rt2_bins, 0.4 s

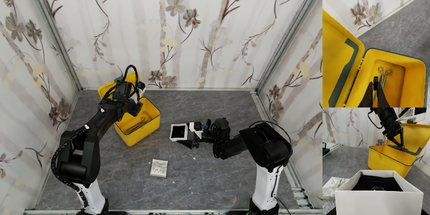R 336 -24 123, 16 98 -8, 98 -14 16, 68. L 472 183 172, 63 -28 -72, -54 -83 -15, 7. Camera -137 79 879, 64 -1 -77, -1 -100 1

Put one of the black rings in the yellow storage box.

0 128 128 128 128 128 128 81 128 127 128 128 129 128 254
